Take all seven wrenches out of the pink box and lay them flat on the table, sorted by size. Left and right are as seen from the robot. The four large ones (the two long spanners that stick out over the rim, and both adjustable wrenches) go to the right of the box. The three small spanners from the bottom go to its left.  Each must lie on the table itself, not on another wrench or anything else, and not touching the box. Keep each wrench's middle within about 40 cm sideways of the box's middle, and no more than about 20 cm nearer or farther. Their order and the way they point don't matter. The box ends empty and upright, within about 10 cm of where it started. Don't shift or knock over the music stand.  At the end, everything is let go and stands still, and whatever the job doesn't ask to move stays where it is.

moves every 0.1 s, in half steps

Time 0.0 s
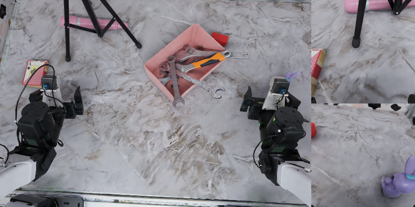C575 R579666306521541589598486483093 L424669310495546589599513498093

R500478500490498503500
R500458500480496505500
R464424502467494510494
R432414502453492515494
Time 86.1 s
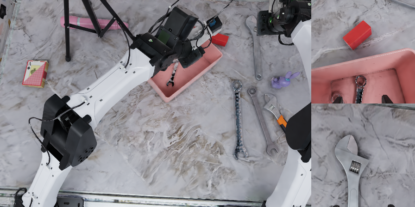C575 R585661358518585549598482495044 L529661339556571543548514413040

L506452526515502487500
L506452526513502489500
L504456524511502489500
L501462518509500491500
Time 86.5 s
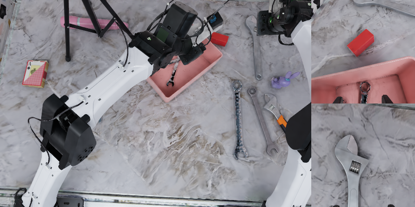C575 R585661358518585549598482495044 L530657341559567545548516414040

L501476512506500496500
L500486502
L502490498
L502496496
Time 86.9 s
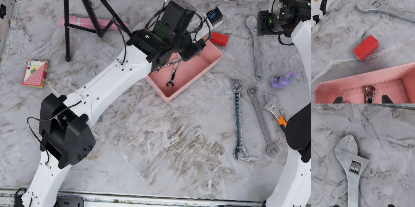C575 R585661358518585549598482495044 L530655342560565546548517414040

L500498496
L500498496
L500500496
L500502496
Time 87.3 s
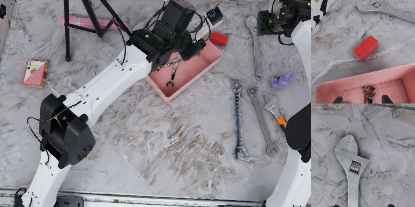C575 R585661358518585549598482495044 L530654342560565546548517414040

L500502496
hold
hold
hold
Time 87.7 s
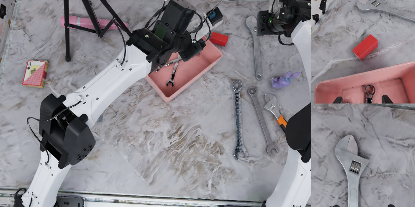C575 R585661358518585549598482495044 L530655342560566546548517414040

hold
L494520502495496508500
L488538503487494519500
L484576505483492523500
L478628501480492527500
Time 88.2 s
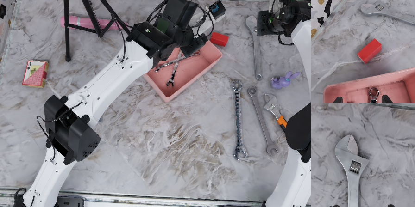C575 R585661358518585549598482495044 L530653344558567546549517414040

L473670492478492526500
L479676491483494521500
L486648495491496513500
L494612506498496506500
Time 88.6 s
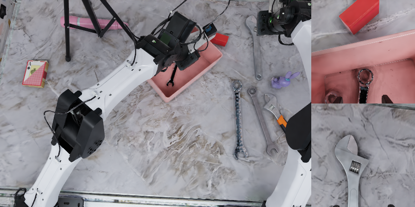C575 R585661358518585549598482495044 L527675341549577540548514413040

L501576512
L501558512
L498548506
L496546502
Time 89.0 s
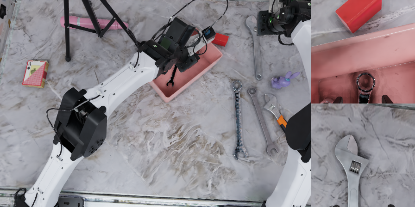C575 R585661358518585549598482495044 L528678342551576542549515414040

L494544500
L492544501
L492546501
L492546499498498504500
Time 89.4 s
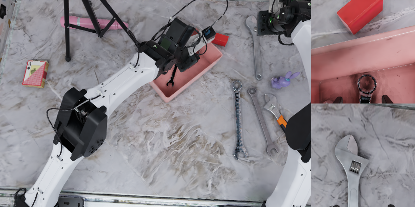C575 R585661358518585549598482495044 L528679343551575542549515414040

L492542497
L494530498
L498516498
L496516496
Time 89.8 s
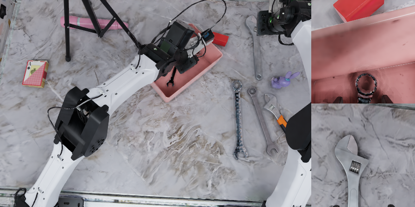C575 R585661358518585549598482495044 L528682343551575543549516414040

L496516496
L496516494
L496516494
L496516494
L496514494496500504500
L496514494496500504500
L496514494
L494514494
L494514494
L494514494496500504460
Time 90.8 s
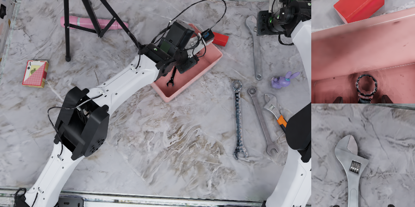C575 R585661358518585549598482495044 L528682343551575543549516414029

L494514494496500504460
L494510496496500504483
L496510496496500502488
L496510494496500502488
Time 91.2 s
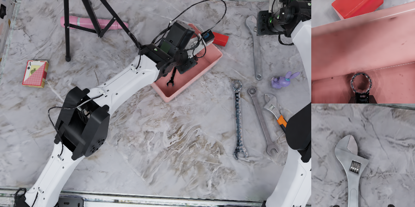C575 R585661358518585549598482495044 L528682343551575543549516414013

L498510494496500502488
L498510494
L498508494
L496510494
L496510494
L496510494
L498510494
L496510494
L496508494
L496510494
L498510494
L496492494
L496472494
L491444489
L489416485
L485384481
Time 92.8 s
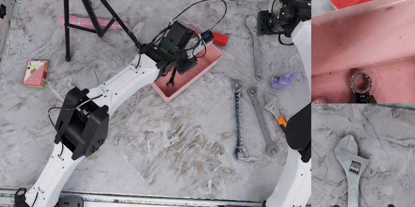C575 R585661358518585549598482495044 L527682341548578540549514414013

L483352479504500496490
L485314481511500489490
L491278491521500481490
L489254493528496474490
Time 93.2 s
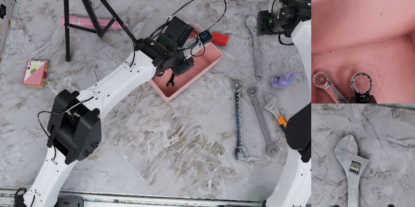C575 R585661358518585549598482495044 L522675336544582536548513413013

L481246491532490472490
L444278468528474476490
L411310452525460478490
L384344440521446481490
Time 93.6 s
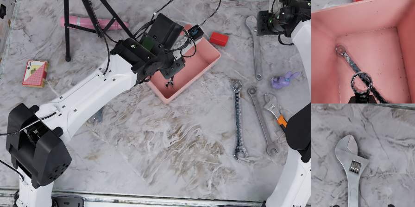C575 R585661358518585549598482495044 L510659327539582542557514419013

L380354448523438480490
L381362454525434478490
L381370454525432480490
L380390450525432480490
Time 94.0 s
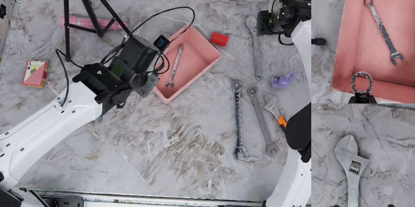C575 R585661358518585549598482495044 L488653315521583552578518440013

L378408446523432482490
L401454456521444483490
L426490471521454485490
L464524494521470483490
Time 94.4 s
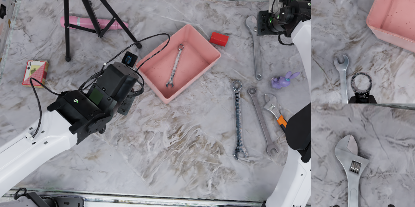C575 R585661358518585549598482495044 L470659304504584555590521461013

L493534514525480480490
L518530531528488476490
L529534542530492476490
L533530544530496476490
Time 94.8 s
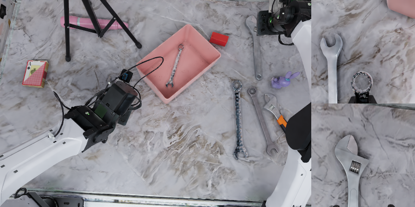C575 R585661358518585549598482495044 L466678300500584554591522465013

L535522544530496476490
L537494548532496476490
L500500500500500500490
L500500500500500500490
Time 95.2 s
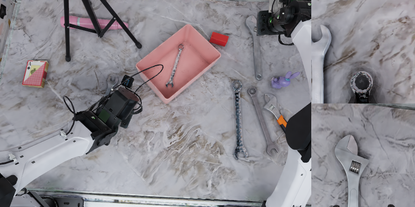C575 R585661358518585549598482495044 L466684300500584555591523466013

L500498498
L500498496
L498496496
L498494494
L500492494
L500490494
L499488492
L500486494
L500484494
L498482494
L498482494
L498476494
L498470494
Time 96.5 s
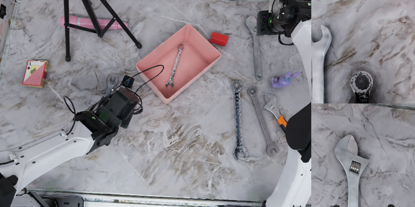C575 R585661358518585549598482495044 L466683300499584555591523466013

L504466502504498494490
L509462509507498489490
L517462521513498485490
L524462528519498479490
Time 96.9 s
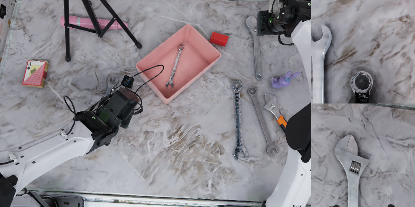C575 R585661358518585549598482495044 L466683300499584555591523466013

L530466532522498476490
L534470536524498474490
L530472534521498477490
L528474528517498481490
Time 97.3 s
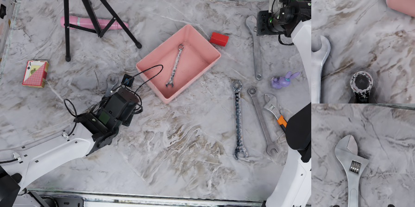C575 R585661358518585549598482495044 L468683303504580560592520468013

L521476521513500483490
L517476515509500485490
L515476511507500487490
L513476511505500490490
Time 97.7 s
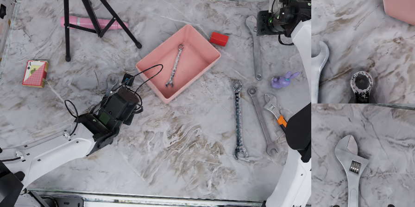C575 R585661358518585549598482495044 L469683304505578562593519468013

L513476511505500490490
L513476511505500490490
L513476511505500490490
L511476511505500490490
L511478509505500492490
L509478509508500493490
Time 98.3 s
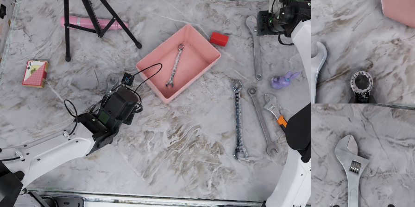C575 R585661358518585549598482495044 L470684304507579561593517468013

L509478509508500495490
L507478510508498495490
L505480508506498496490
L505484508506498498490
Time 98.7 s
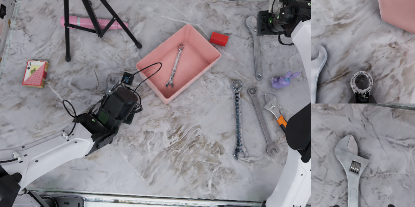C575 R585661358518585549598482495044 L470682304508578562594515468013

L502488506
L502494504
L500496504
L500496504
L498496504
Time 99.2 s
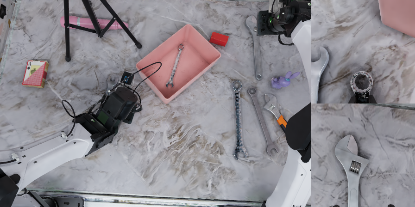C575 R585661358518585549598482495044 L470681305508577563594515469013

L500496504
L500496504
L500498504
L502498502
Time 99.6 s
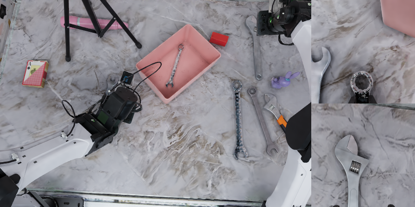C575 R585661358518585549598482495044 L470681305508577564594516470013

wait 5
L500504500
L500508500
L500512500
L500518498500502502490
L498518496
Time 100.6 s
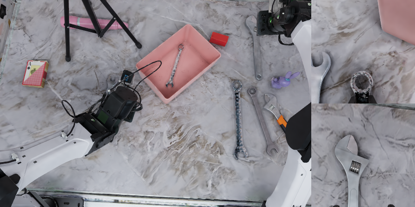C575 R585661358518585549598482495044 L471680306509575565594515470013

L496520494
L493524490496502504524
L491524491494502504524
L491526491494502506519
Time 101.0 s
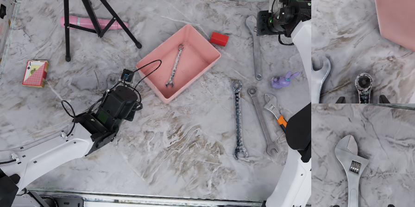C575 R585661358518585549598482495044 L472679307510574567594514470035

L489526489492502507500
L491504489492502507500
L491478489494502506500
L497432492494502502500
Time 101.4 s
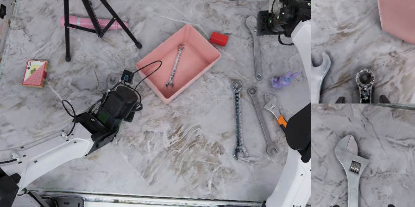C575 R585661358518585549598482495044 L471679306508576565594516470036

L506382502496502498500
L519346513496502494500
L521344509492502495500
L537388512482502497500
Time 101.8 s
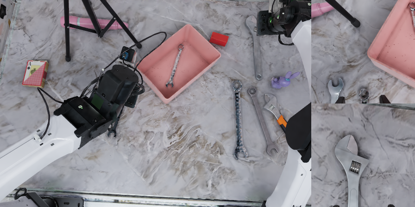C575 R585661358518585549598482495044 L476652312513571569595511470036

L553430513476502498500
L574484525474502498500
L588526530472502500500
L596548534472504500500
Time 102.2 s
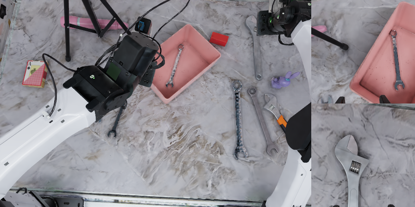C575 R585661358518585549598482495044 L489643321516574566595506470036

L601542539476502496500
L597532542482502493505
L595528542483500491505
L574538529484502495500
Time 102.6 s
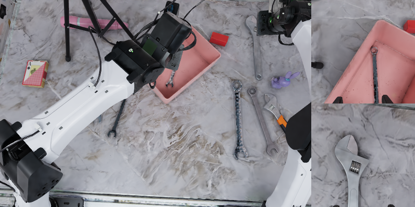C575 R585661358518585549598482495044 L506646332520575563595500470040

L555548518484502497500
L528554502484502503500
L518548499486502503500
L514542497490502503500
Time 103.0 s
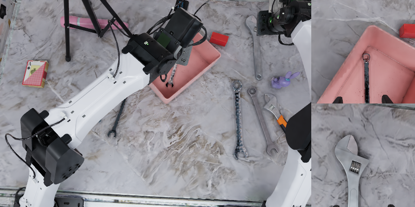C575 R585661358518585549598482495044 L511651336519577560596499471040

L516536497492502501500
L514530495492502501500
L512522495494502498500
L512516493494504498500
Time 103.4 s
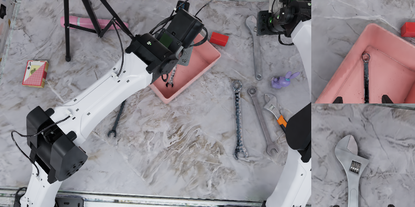C575 R585661358518585549598482495044 L512653336519578560596499471040

L509516491494504498500
L509516491494504498500
L509516491494504500500
L508514493
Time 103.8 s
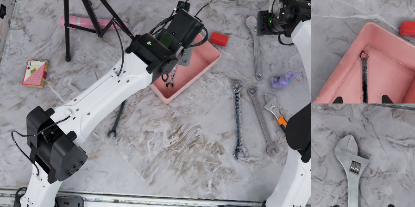C575 R585661358518585549598482495044 L512654336520578559595498470040

L506514496
L502510496
L500504496
hold
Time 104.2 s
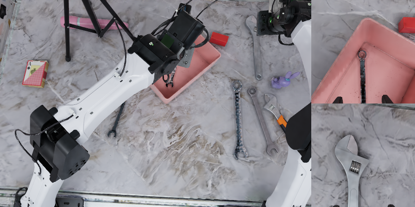C575 R585661358518585549598482495044 L513655335520579557595498469040

hold
hold
hold
hold
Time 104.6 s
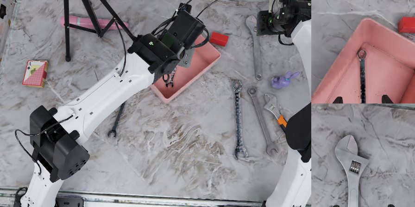C575 R585661358518585549598482495044 L513655335520580557595498469040

L505522510496498502500
L513542519492498507500
L514574523491498509500
L507600518489498511500
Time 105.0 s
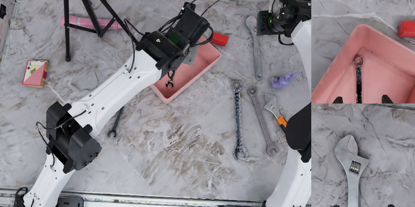C575 R585661358518585549598482495044 L516662339519581556595499469040

L496608504491498509500
L496598504494498504500
L498572506
L503556510
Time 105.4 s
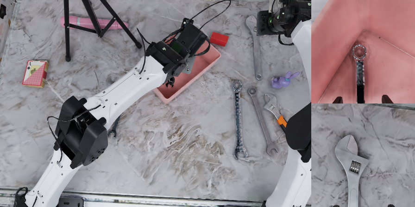C575 R585661358518585549598482495044 L515677338515584552595502469040

L501544510504498496500
L501538508
L499532508
L499532508
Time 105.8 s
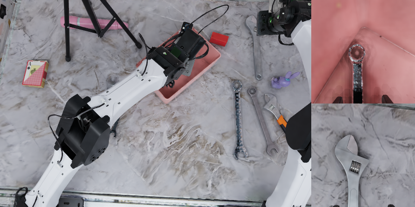C575 R585661358518585549598482495044 L516681338516584553595501469040

L496526506
L494522504
L492518503
L492516501
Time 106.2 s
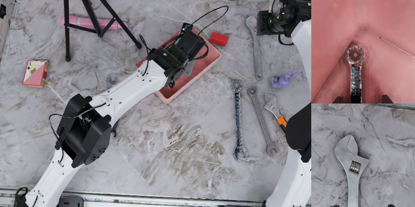C575 R585661358518585549598482495044 L517682339516583553595501470040

L492516501
L492514501
L494510500
L494510498
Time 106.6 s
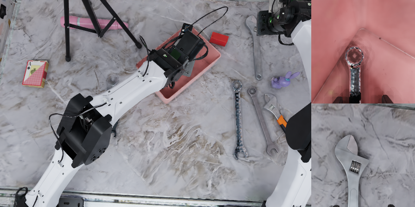C575 R585661358518585549598482495044 L517683339517582554595500470040

L494510496
L494510494
L493510492
L489514491494500502460
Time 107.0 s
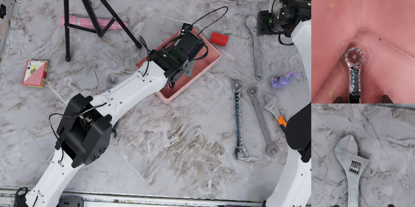C575 R585661358518585549598482495044 L517683339517582555595500470029

L485520487494500504460
L483520487492500505483
L485520487492502505490
L485520487490502507490
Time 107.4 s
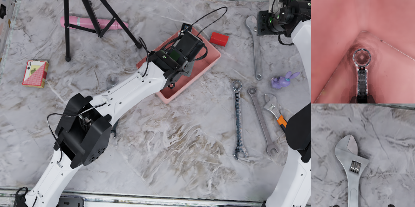C575 R585661358518585549598482495044 L517683340517581556595500470011

L485520487490502507490
L485520487490502507490
L485520487490500507490
L485520487490500507490
L485520487490500507490
L485518487490500507490
L487516489492500507490
L489498487492500505490
L489480485492500505490
L491452479494500504490
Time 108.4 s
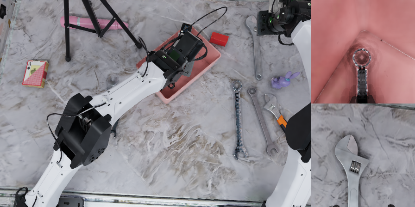C575 R585661358518585549598482495044 L516683339517582555595500470011

L490426473
L494394470500500500490
L500364474506500494490
L507328487517500485490
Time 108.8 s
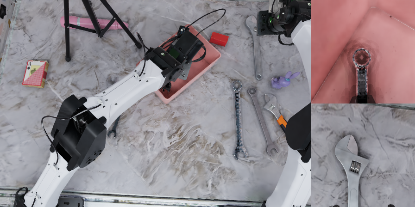C575 R585661358518585549598482495044 L512681334512587548595504470011

L516296497526500476490
L512282501532500472490
L504284500532500472490
L463324488527500478490
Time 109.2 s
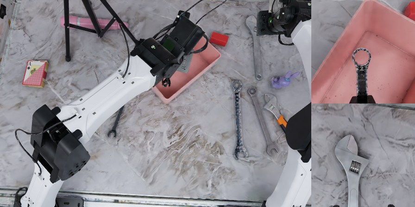C575 R585661358518585549598482495044 L511658332518582554595499470011

L426364477521500485490
L394408467515500489490
L379424482515500489490
L377430490517500487490
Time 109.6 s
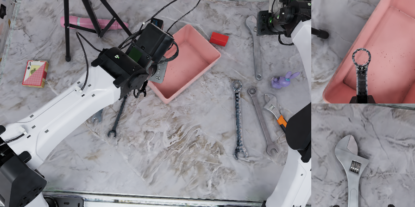C575 R585661358518585549598482495044 L491655322515585550596500471011

L383432492519502487490
L389436489521506489490
L391440487521508489490
L389444489521508491490
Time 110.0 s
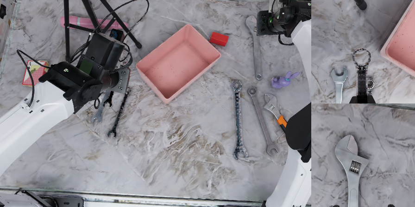C575 R585661358518585549598482495044 L467656314514587547596499472011

L387448489520508493490
L389458489520508495490
L389468487520510497490
L411496492520512497490
